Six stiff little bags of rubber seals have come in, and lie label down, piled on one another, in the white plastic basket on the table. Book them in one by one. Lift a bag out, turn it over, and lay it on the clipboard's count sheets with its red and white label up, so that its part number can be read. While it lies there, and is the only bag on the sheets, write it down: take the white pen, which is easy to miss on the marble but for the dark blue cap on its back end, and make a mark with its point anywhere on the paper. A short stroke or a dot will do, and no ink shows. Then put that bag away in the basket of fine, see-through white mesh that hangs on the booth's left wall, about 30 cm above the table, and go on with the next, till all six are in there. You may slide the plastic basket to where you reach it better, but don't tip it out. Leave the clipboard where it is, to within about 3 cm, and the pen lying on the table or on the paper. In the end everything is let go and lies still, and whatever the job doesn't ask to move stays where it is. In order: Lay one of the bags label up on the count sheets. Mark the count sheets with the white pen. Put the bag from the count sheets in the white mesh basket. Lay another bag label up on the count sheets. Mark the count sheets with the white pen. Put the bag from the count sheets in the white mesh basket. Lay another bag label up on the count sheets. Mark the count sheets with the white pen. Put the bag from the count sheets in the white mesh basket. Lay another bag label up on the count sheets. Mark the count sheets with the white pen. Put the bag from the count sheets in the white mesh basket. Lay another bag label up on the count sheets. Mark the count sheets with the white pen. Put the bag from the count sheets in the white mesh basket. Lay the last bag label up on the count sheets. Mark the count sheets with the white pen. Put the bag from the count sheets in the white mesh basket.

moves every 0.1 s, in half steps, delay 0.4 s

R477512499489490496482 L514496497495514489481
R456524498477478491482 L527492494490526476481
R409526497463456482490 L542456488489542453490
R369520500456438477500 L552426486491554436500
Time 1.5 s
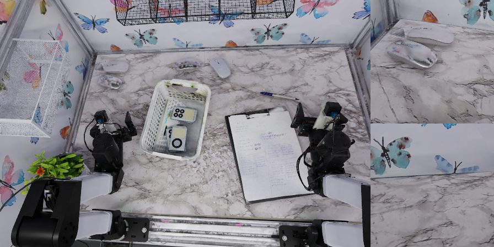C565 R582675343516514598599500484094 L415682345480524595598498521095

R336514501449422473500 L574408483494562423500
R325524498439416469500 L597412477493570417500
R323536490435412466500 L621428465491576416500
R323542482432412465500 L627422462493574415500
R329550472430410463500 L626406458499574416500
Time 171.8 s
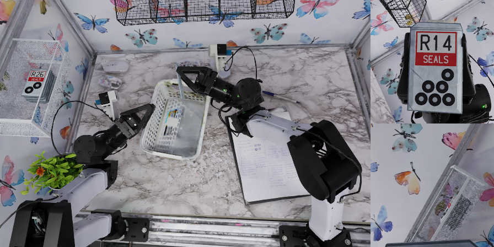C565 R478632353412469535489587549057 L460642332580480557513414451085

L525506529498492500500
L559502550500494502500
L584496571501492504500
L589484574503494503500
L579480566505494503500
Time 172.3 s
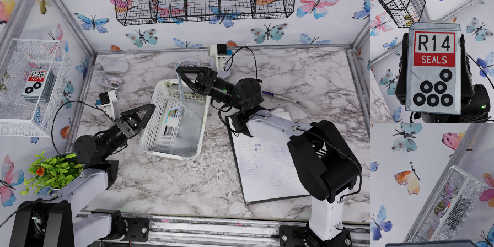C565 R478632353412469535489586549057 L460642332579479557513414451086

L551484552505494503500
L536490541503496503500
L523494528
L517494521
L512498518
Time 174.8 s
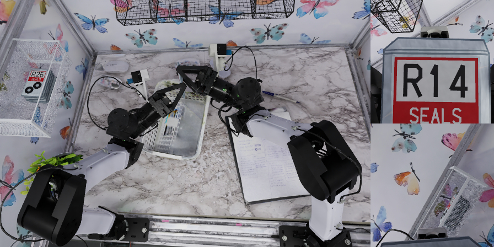C565 R478632353412469535489586549075 L482638344580479556514416448057

R601554476518484461500 L513538466503514540490
R631564490524480445461 L542564451513522563490
R639578498524476435461 L570588440519530580490
R622584496520474436479 L595622439521538592490
R605588492513474440500 L600650436521542598490
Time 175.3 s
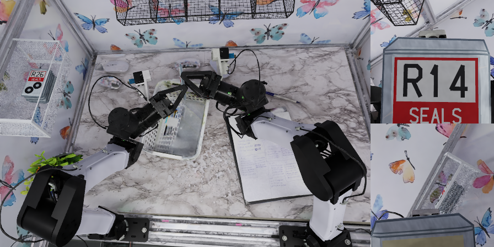C565 R483637350408475531492587548075 L483640343583484554517416449057

R586576488511474448500 L593668439520540602490
R576566482510476455500 L583684444518538605490
R572562475508476457500 L576684445519536607490
R576564474506478457500 L568676447521536606490
R583576478504476454500 L566664450524536603490
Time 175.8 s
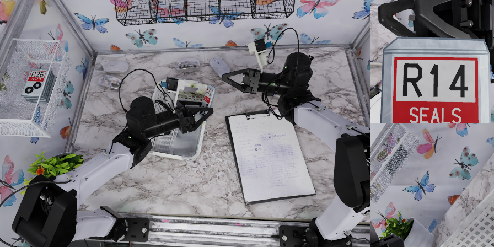C565 R511648355403506525520578560036 L500654332592519535539438432057

R590592479501474451500 L562656451524536601490
R611602484502474440500 L558636458524532587490
R630602484504472431500 L554618467521528573490
R647598486511470424500 L531594483518516549490
R658596490514468419500 L516576496511508530490
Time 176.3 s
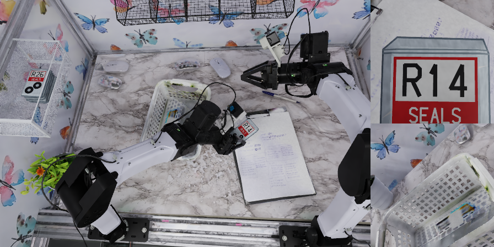C565 R526651358406529519533560572036 L524683320572568517544475414057

R663594495515468416500 L493562504506502517490
R667592502515470414500 L490552509502498510490
R644582501510476428500 L490540509
R623572500506480439500 L491534506
R578556492499486461500 L488530503
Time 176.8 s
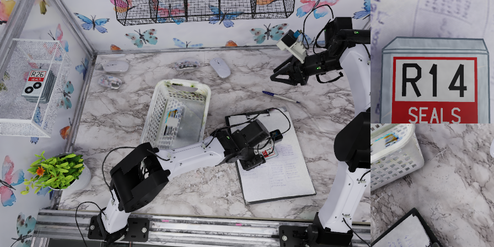C565 R549662365423561519546532583036 L538701313550585514532497405057

R545544490493492479500 L484532502499498506490
R520534489492494492500 L482532500497498507490
R510530489489496498500 L482532500497498507490
R508530490490498500500 L482532500497496507490
R506528488488498501500 L482532500497496507490
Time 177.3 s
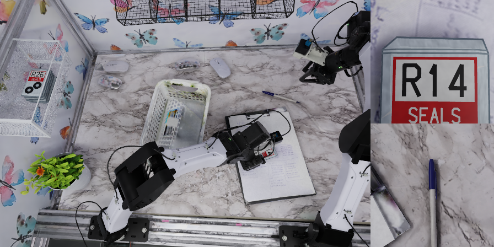C565 R576672369454585524544498590036 L538705314549586516532500405057

R506528488488500503500 L484528500497498507490
R504526489488500503500 L490516500
R502516489490500502500 L495504503
R500508490 L497502503
R497500495 L497502503
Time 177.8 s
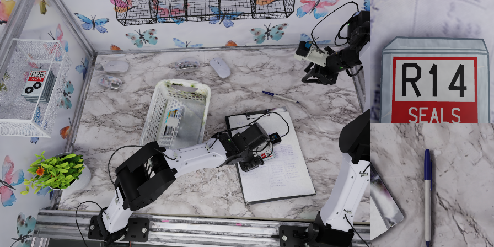C565 R578673369457587524542496591036 L537708313547587516531500405057

R498496499 L497502503
R498496500 L497502503
R499496502 L497502503
L496502501
hold
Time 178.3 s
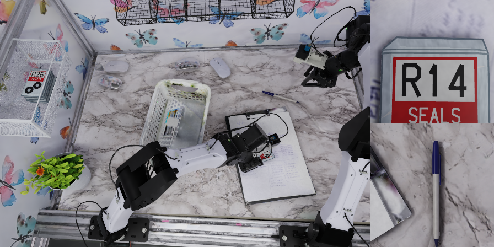C565 R579677367456588519542501591036 L537708313547587515531500405057

hold
hold
hold
hold
hold
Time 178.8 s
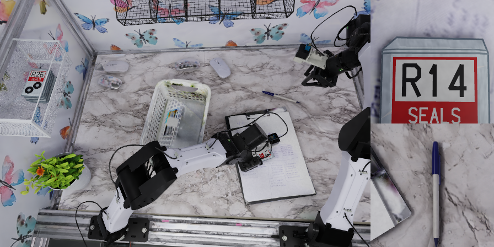C565 R579676367456588520542500591036 L537708314547587516532500405057

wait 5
R499514513505502497500 L498502499498500500529
R498530525509502496500 L500502498498500500529
R487576532509502494500 L498502499499498502520
R476602538510502489500 L498500499
R465618535508500490500 L491480496
R464614537510498489500 L484462491
R477598532508500492500 L461426484
R488592519505502495500 L444390478
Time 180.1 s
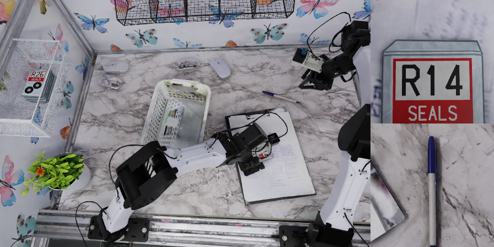C565 R579682369457588519542501591036 L537708313547587515532500405085

R498568509 L448378481
R501548504503502497500 L467380489506500488500
R501526506 L486416495506502488500
R501520504502502500500 L493454496504502493500
R500518498 L501472496503502495500
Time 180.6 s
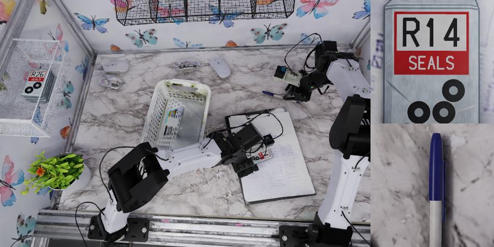C565 R571707371460590517540501592036 L529704311541590513533499406085

R499516496 L506470499504502493500
R499514494 L510466500506502490500
R499512494 L513464501506502488500
R499512494 L513464501506502490500
R499512494 L515466503506502490500
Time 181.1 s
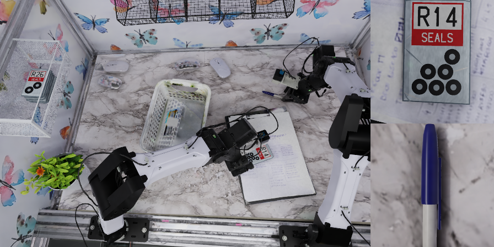C565 R572710372460590519541499591036 L525695310542590514534499406085

R499510496 L513476503504502493500
R500506498 L511486502503502495500
L509492502
L509494502
L507494503
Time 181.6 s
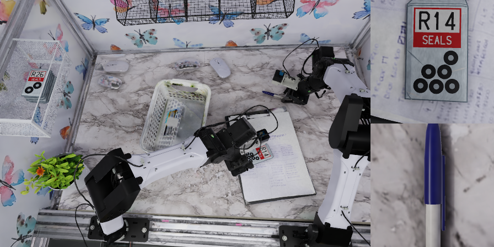C565 R572711371460590518541500591036 L525692310543589515534500406085

L507494503
L504496501
L504496501
hold
hold
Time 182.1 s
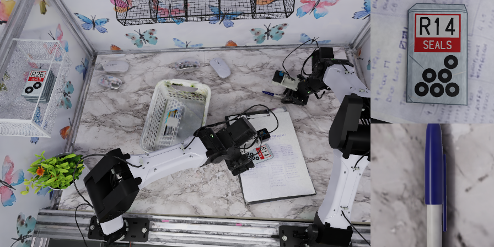C565 R572712371460590518541500591036 L525692310545588516533500406085

hold
L498504499
L498504499
R500500500500498498488 L498504499
R500498500500498498488 L498504499
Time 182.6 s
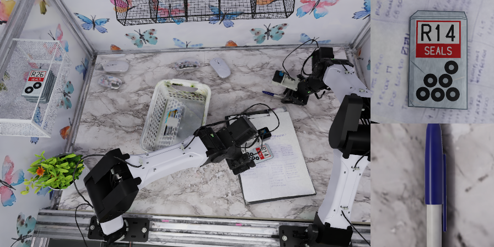C565 R572712371460590518541500591036 L526690311545588517533500406085

R500498500500498498469 L498504499
R500496500500500498475 L500504498
R500480500500500500492 L500504498
R498464500500498502493 L498504499
R488428503509498512493 L498504499
R477396505520498522493 L498504499
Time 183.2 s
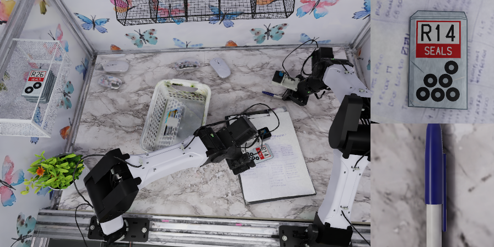C565 R571712371460590518541500591008 L526690311546587517533500406085

R459376493533496544493 L500504498
R444356482545494561493 L498504499
R440362471553496576493 L500504498
R441374469556496583493 L498504499
R440390465554496584493 L498504499
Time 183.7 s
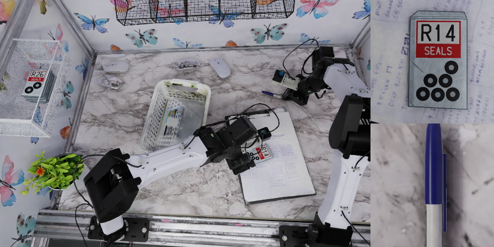C565 R570709370457588518541502591008 L526690311546587517533500406085

R440394465553494584493 L498504499
R447404467548494575493
R456412469547494567493 L498504499
R473440482538496549493 L498504499
R483464490531496534493
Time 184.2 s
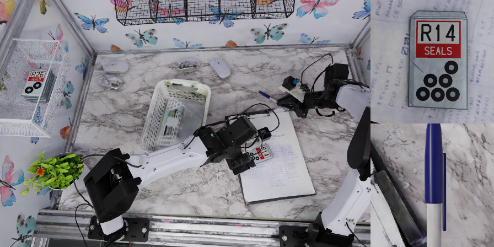C565 R559697357426559532541502591008 L526690311546587517533500406085

R495478503523498521493 L509508502501500498500
R501496506518498514493 L520514506503500493500
R503506505511496510493 L544536514503500487500
R502508501508496508493 L564562520505502485500
R504500499508496508493 L568586519503502487500
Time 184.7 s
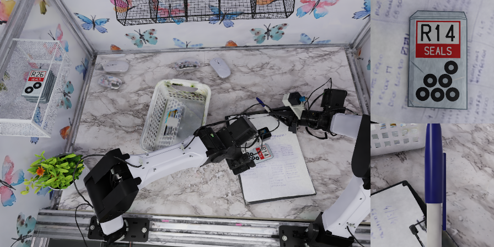C565 R552695349413530539542503591008 L526690311546587516533500406085

R503504497505498505493 L565590514504502489500
R509506494 L549562509504500489500
R514508491 L539540507504500489500
R518506490 L526522506504498491500
R522506489 L519520504501498494500
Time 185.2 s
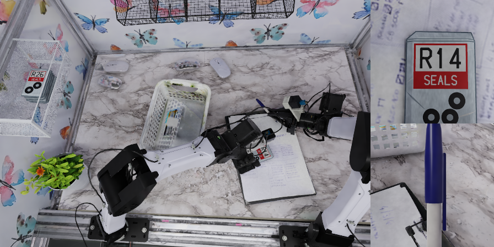C565 R551698349412525539541500591008 L532698313549585517533500405085

R521506493 L513520501
R516506496494502501493 L508522498
R512506499494502501493 L506518499
R510506500494502501493 L506514499
R510506500494502501493 L506514499
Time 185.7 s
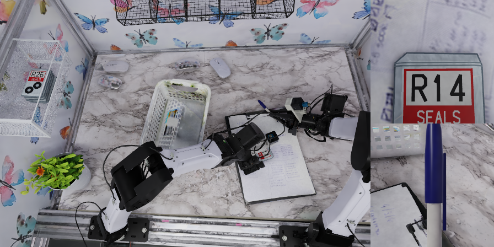C565 R553698348411522539539497592008 L538706315553583518532501405085

R510506500494502501493 L505514497
R510506500494504501493 L505514497
R508506500494504501493 L503510497
R506506501 L501504498
R504506499
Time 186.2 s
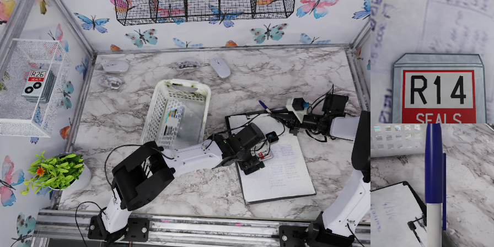C565 R553698348410522539539497592008 L538707315553583518532500405085

R502506500
R502506500
R502506500
R502506500
R500506498
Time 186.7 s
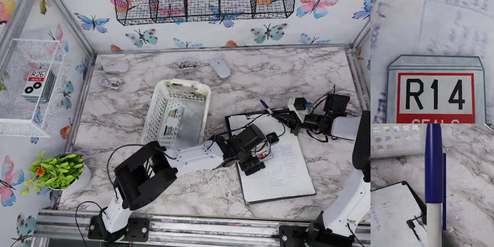C565 R554697348411522539540499592008 L538708314553583518533500405085

R500504498
R500504498
R500504498 L500500500500500502461
R500504498 L500500500500500502461
L500500500500500502479
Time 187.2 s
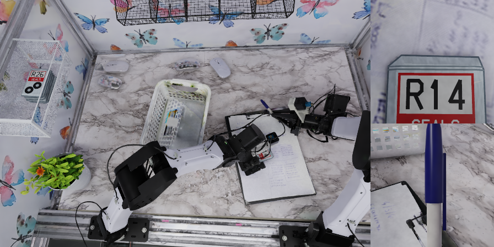C565 R554697348411522539540500592008 L538708314553583518533500405085

R500504498 L499500502500500502489
L499500502500500502489
R500504498 L499500502500500502489
R501498494495500497493
R500492490491500496493
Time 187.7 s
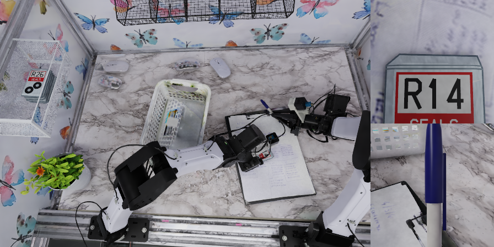C565 R554698348411522539540500592008 L538708314553583518532500405057

R505494495482500484493 L496492501
R513494501473500471493 L494484501
R525508521464498451493 L482452504502492501490
R535518535462494433493 L469418509504484499490
R543524552461488421493 L444372513507472496490
R539528554459484419493 L426330519512462491490
R532524556464484424493 L409312525515456486490
R530514559469486429493 L397320526515452486490
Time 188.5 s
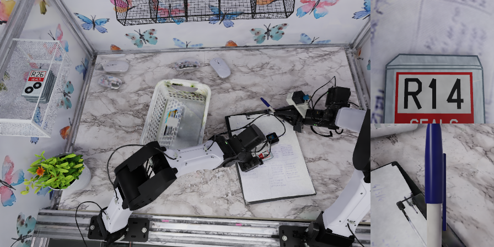C565 R558700352417541537543506590008 L537708314551584518533500406057

R519504553481488447493 L374356532512452489490
R510496551493490463493 L356386536510450491490
R496494528502492483493 L340412535509450494490
R486490520507494496493 L334422535509452494490
R480482513509494504493 L333426533510454491490
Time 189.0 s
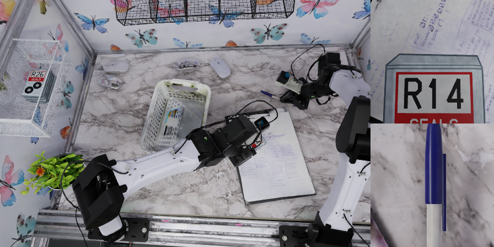C565 R568708368448583520542504591008 L525678315551579533551504414057

R478482511510494506493 L333428531510454491490
R476482512510494506493 L336430528510456491490
R478482511510494506493 L340432525511458493490
R478482511509494504529 L341434525511458493490
R478482511509494504529 L343436522509460494490
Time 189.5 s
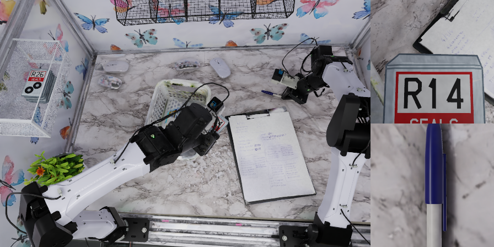C565 R571712372459590516541503591008 L495661322542575551573505432057

R478476509507492504521 L345438522509462494490
R479472507507492504500 L351432522511466493490
R489442496505492503500 L358422523514468491490
R497410486501492504500 L362410524516470490490
R519366477501492504500 L368406523516472490490
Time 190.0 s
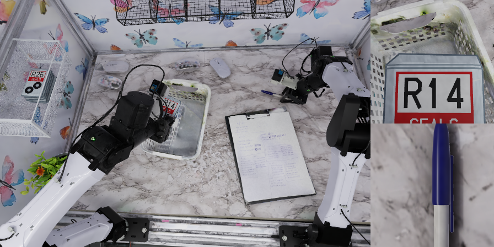C565 R570711371457589515541505591035 L463649329527571565591505458057

R538326479505494505500 L373404519516476490490
R547324491513496503500 L395390518517486492490
R549334499519498504500 L412382519517496492490
R521376495517496504500 L424374518519508495490
R498412490512494506500 L423376512522516497490
